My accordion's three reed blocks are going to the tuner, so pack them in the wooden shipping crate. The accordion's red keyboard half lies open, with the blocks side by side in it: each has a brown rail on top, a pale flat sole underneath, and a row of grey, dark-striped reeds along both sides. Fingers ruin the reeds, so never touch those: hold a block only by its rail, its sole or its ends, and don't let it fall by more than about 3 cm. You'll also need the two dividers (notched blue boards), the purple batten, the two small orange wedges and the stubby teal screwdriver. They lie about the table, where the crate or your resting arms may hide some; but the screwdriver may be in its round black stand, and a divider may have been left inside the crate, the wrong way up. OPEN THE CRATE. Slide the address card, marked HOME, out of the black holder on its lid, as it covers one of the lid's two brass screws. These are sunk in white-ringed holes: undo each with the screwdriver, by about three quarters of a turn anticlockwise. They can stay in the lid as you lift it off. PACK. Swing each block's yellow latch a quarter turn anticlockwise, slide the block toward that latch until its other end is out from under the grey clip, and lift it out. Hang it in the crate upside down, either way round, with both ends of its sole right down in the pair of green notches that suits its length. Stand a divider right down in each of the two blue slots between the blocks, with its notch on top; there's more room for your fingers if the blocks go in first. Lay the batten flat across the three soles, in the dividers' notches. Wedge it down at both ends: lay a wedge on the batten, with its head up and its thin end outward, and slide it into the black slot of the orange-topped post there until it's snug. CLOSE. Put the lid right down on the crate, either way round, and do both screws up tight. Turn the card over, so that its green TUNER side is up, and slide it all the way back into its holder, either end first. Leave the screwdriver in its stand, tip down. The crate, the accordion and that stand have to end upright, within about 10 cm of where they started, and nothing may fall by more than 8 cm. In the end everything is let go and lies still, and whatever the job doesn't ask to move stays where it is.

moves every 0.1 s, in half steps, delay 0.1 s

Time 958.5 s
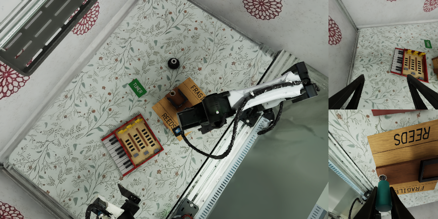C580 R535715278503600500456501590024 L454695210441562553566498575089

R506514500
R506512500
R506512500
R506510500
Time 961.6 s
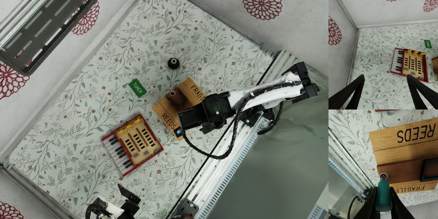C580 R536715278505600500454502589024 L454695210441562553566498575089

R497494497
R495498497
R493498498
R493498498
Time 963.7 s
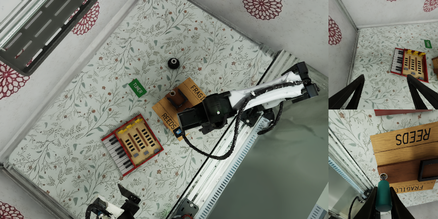C580 R535714277503600500454502589024 L454695210441562553566498575089

R503512500500496497490
R504514502500492497490
R505516503502492496490
R507516502502490496490
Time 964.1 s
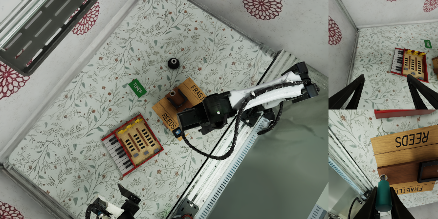C580 R535714277502600499454502589024 L454695210441562553566498575089

R508516503502488496490
R508516503500498494490
R508518503500508494490
R508518503500518494490
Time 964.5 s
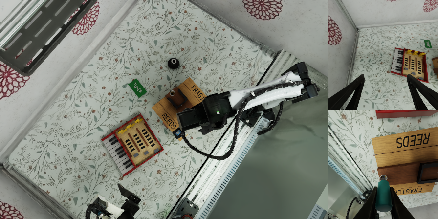C580 R534715277502600499452502588024 L454695210441562553566498575089

R508520503500524494490
R510520505502510493490
R511522504502494493490
R511522504502490493490
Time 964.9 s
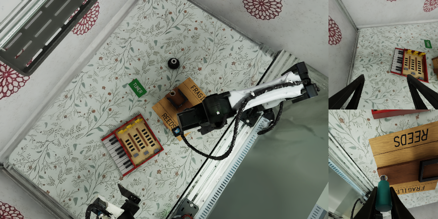C580 R535715277502600499458502591024 L454695210441562553566498575089

R511522504502490493490
R511522504502494493490
R511522504502494493490
R511522504502496493490
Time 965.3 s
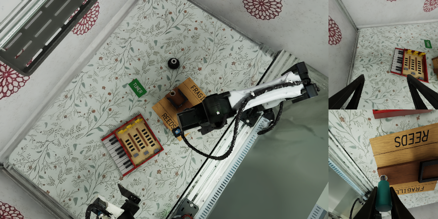C580 R535715277502600499456502590024 L454695210441562553566498575089

R511522504502496493490
R510520505502496493490
R510520505502496493490
R511520504502496493490
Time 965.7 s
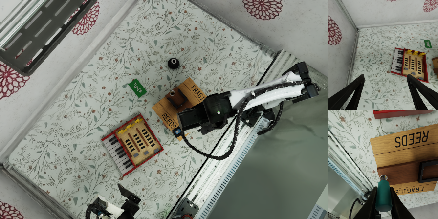C580 R535715277501600499455502589024 L454695210441562553566498575089

R511522504502498493490
R510520505502498493490
R510520505503498492490
R510520505503498492490
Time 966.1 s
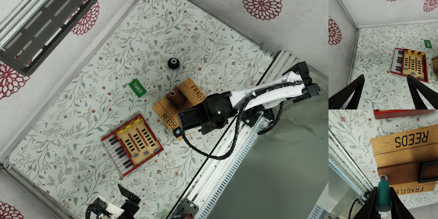C580 R535715277501600499455502589024 L454695210441562553566498575089

R511520504503498492490
R508510503503498492490
R507500505503498492490
R504488502502498493490
R501480502502498493490
R503484503
R505490503
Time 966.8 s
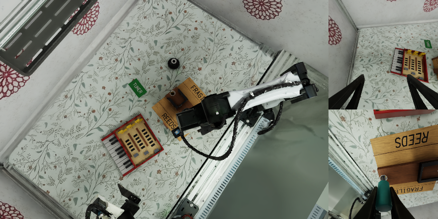C580 R534714277503600499455502589024 L454695210441562553566498575089

R508496503
R508496503
R507496505
R507496505
R507496505
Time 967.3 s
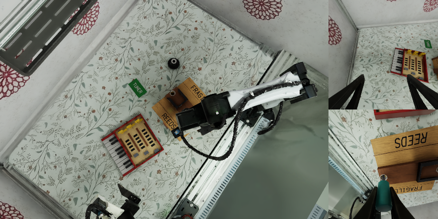C580 R534713277503600499455502589024 L454695210441562553566498575089

R505496503
R503496500
hold
hold
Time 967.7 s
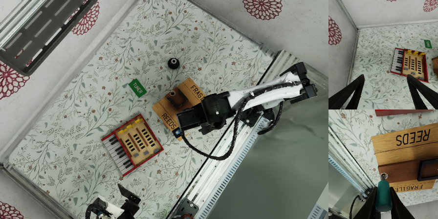C580 R535713277505600500454503589024 L454695210441562553566498575089

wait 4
R501504502
R503508503
R505510503
R507514505
R507516502
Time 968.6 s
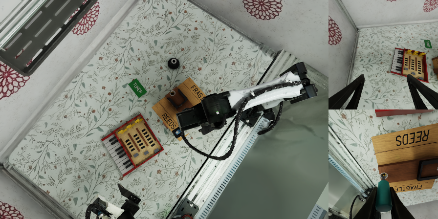C580 R535713277505600500454503589024 L454695210441562553566498575089

R504514502
R501510502
R501510502
R503510500500498503490
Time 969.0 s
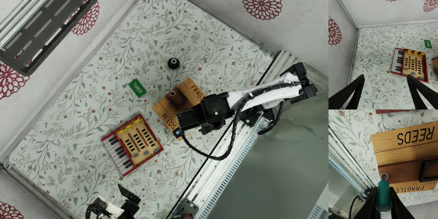C580 R536715277506600500454503589024 L454695210441562553566498575089

R504510502500496503490
R503508503500494503490
R503506503500494503490
R501506502500494503490
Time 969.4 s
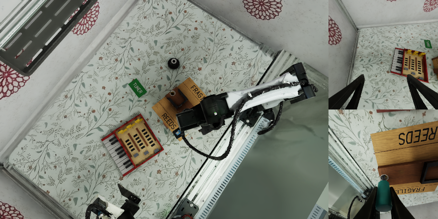C580 R536716277506600500452503588024 L454695210441562553566498575089

R503506500500494503490
R504508502500502503490
R504508502500508503490
R503508503500514503490
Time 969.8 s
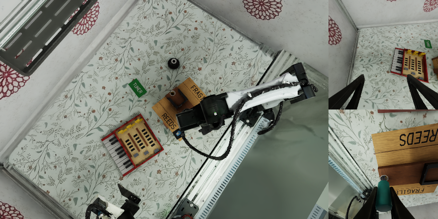C580 R535716277506600500451503587024 L454695210441562553566498575089

R503506503500520503490
R503506503500510503490
R504508502500500503490
R503506500
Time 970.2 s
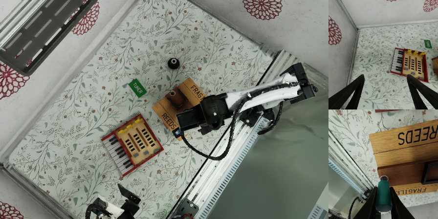C580 R536717277506600500455503589024 L454695210441562553566498575089

R503506500
R503506503
R503506503
R503506503
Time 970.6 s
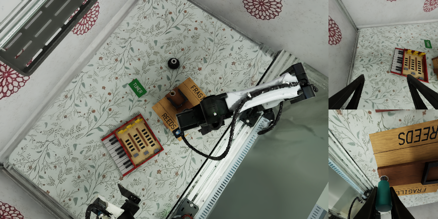C580 R536717277505600500454503589024 L454695210441562553566498575089

R503504500
R503504500
hold
hold
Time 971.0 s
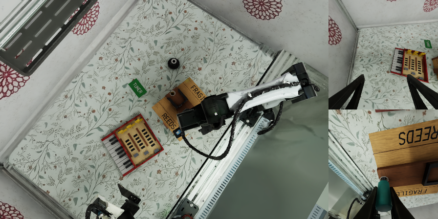C580 R536718277504600500454502589024 L454695210441562553566498575089

R501502502
R501506502
R501506502500538500490
R500504500499576498490
R500504500499610498490
R500504500499628496490
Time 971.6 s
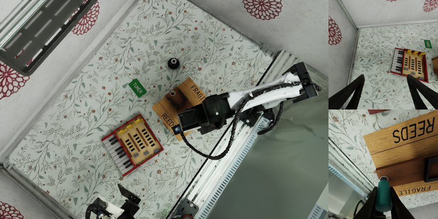C580 R536718277503600499470502595024 L454695210441562553566498575089

R502504499499638496490
R502504499499642496490
R502504499499628496490
R501504502499616496490
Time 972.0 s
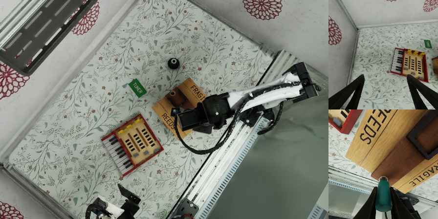C580 R537718275502600496530503595024 L454695210441562553566498575089

R501504502500604497490
R501504502500598497490
R501504502500572497490
R503504503500548497490
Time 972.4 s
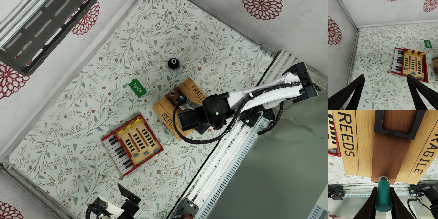C580 R537718274500600495570504571024 L454695210441562553566498575089

R503504503500530497490
R503504503500520497490
R501504502500516497490
R503504503502514496490
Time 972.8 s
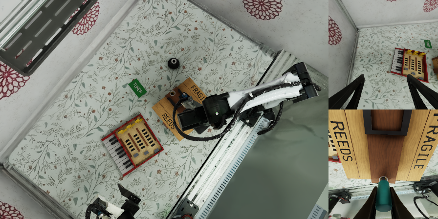C580 R537718273499600495577504563024 L454695210441562553566498575089

R501504502502512496490
R501504502503510497490
R501504502502506499490
R503504503
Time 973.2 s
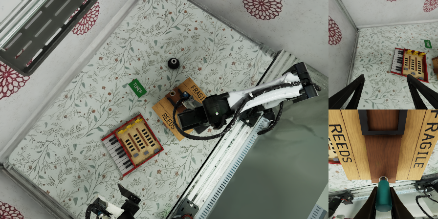C580 R537718273499600495580504560024 L454695210441562553566498575089

R501504502
R503504500
hold
hold
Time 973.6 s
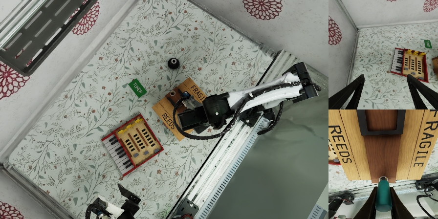C580 R537718273499600495581504559024 L454695210441562553566498575089

hold
R503502500500520497490
R503502500500540497490
R503502500500536497490
R503502500500526497490
R503502500500518497490
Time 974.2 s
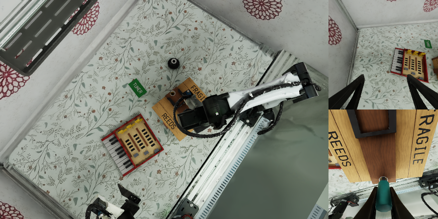C580 R537718273498600495587504549024 L454695210441562553566498575089

R503502500500510497490
R503502500500508497490
hold
hold
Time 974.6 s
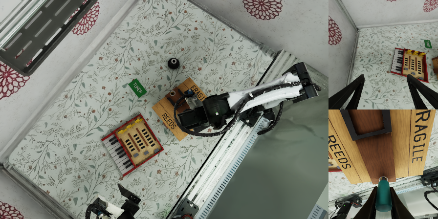C580 R537718272498600495590504544024 L454695210441562553566498575089

hold
hold
hold
hold
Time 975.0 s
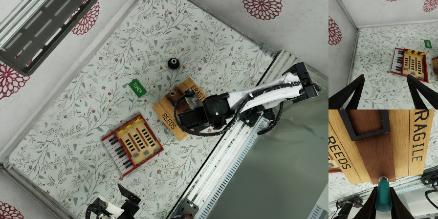C580 R537718272498600495590504543024 L454695210441562553566498575089

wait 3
R503502503
R504502502500518497490
R503502500500538497490
R503502500500536497490
R504502502500526497490
R503502503500516500490
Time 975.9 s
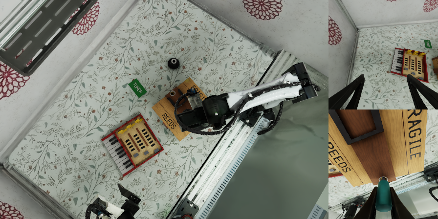C580 R536718272498600495594503533023 L454695210441562553566498575089

R503502503500510500490
R503502503502510499490
R504502502500508500490
R504502502499508498490
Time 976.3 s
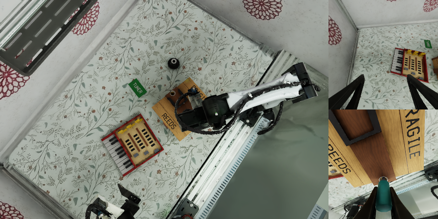C580 R536718272498600496595503530023 L454695210441562553566498575089

R504502502
hold
R503502503
R504502502
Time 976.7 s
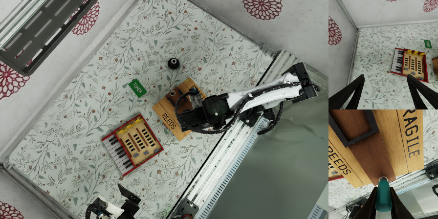C580 R536718272498600496596503528023 L454695210441562553566498575089

R504502502
R503502503
R503502503
hold
R504502502502518499490
R504502502500538497490
R503502503499536498490
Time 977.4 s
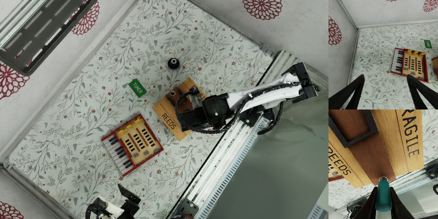C580 R536718272497600496597504524023 L454695210441562553566498575089

R504502502500528497490
R505502503500516497490
R505502503500510497490
R505502503500508497490
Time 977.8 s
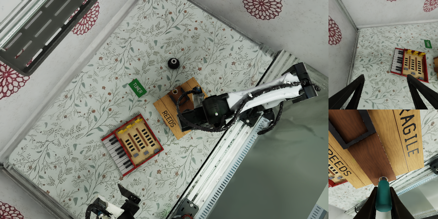C580 R536718271496600495599504514023 L454695210441562553566498575089

R505502503500506497490
R505502503500506497490
R505502503500506497490
R505502503500506497490
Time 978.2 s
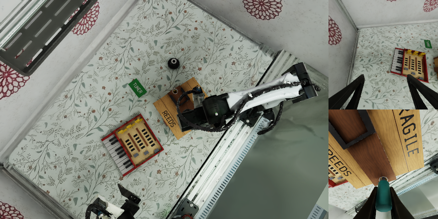C580 R536718271496600495599504513023 L454695210441562553566498575089

R505502503
R505502503
R505502503
R505502503
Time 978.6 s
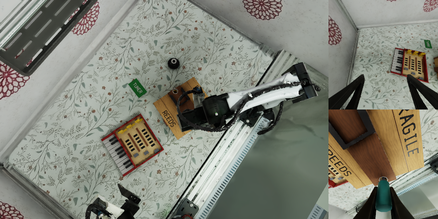C580 R536718271496600495599504512023 L454695210441562553566498575089

R505502503
R505502503
R504500502500496497490
R503498500502488496490
R501496502502482496490
R500494500502474496490
R500492500502476499490
R500492500502480499490
R500488500502482499490
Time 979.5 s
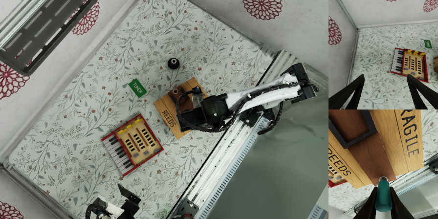C580 R536718271498600496599503515023 L454695210441562553566498575089

R500486500502482499490
R500482500500482500490
R500480500500482500490
R500472500501482502490
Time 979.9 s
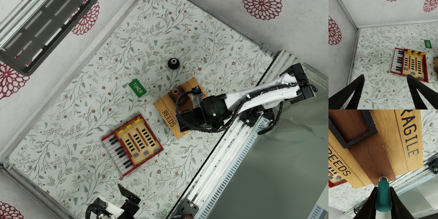C580 R536718271498600496599502515023 L454695210441562553566498575089

R502466499501482502490
R503460500500482503490
R503454500500482503490
R503454500498482504490
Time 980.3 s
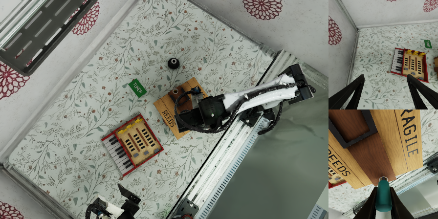C580 R535718271500600497599500515023 L454695210441562553566498575089

R503454500500482506490
R503454500498482507490
R503454500498482507490
R503454500498482507490
R503454500498482507490
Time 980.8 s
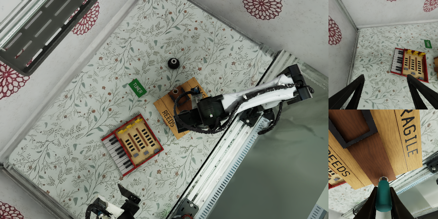C580 R535718271501600497599499515023 L454695210441562553566498575089

R503460500498482507490
R502468499498484507490
R497476497498486510490
R493480495496490511490
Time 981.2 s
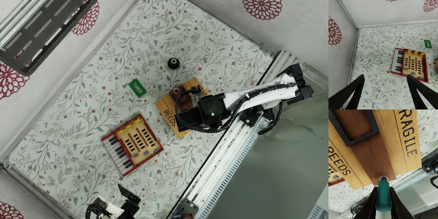C580 R537714272503600497598498518023 L454695210441562553566498575089

R487498498498492510490
R480520496500494503490
R479526494
R480526496
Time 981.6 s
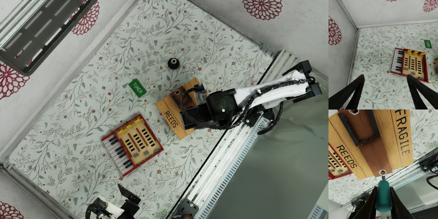C580 R538709272499600495598502521023 L454695210441562553566498575089

R486520496
R493512498
R497506500
hold
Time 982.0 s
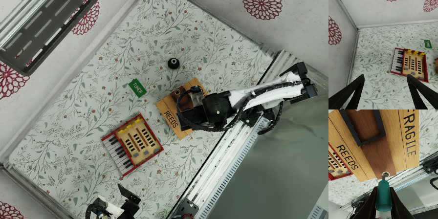C580 R536712271499600495597503522023 L454695210441562553566498575089

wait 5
R507492502
R510486502
R513480502
R514474501
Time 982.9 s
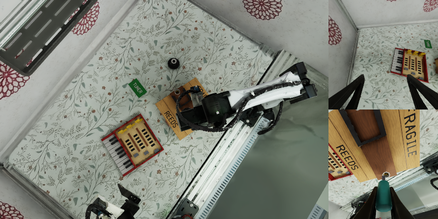C580 R536712271499600495597502522023 L454695210441562553566498575089

R506464516501496504490
R496456530501492507490
R486452554502484511490
R480450575502480514490
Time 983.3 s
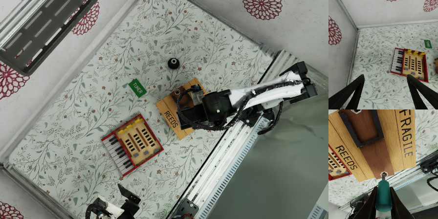C580 R536710273500600495597501524023 L454695210441562553566498575089

R479452584502476514490
R479452584503470516490
R478454582505466515490
R477456580505466515490
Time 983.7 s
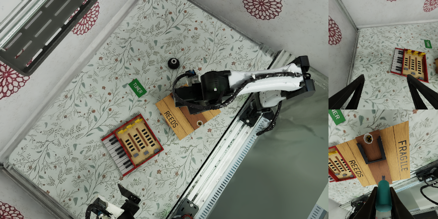C580 R533707286497600495595505530023 L454695210441562553566498575089

R474460583506466513490
R474470586506464510490
R472478584508464506490
R472488584508464506490
